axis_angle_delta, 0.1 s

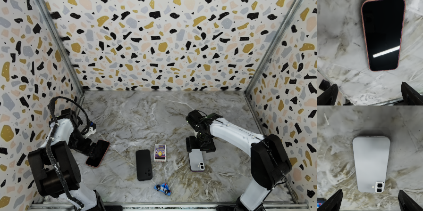R 262 -146 83, 0 0 -100, 1 -100 0, 83. L 257 412 91, 0 -1 -100, -37 -93 1, 91. Camera -138 62 889, 65 -1 -76, 0 -100 1

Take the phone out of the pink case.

right position: 0.1 0.0 1.0; rotation: 0.49 -0.76 0.41 1.3; gripper: 8.4
left gripper: 9.2
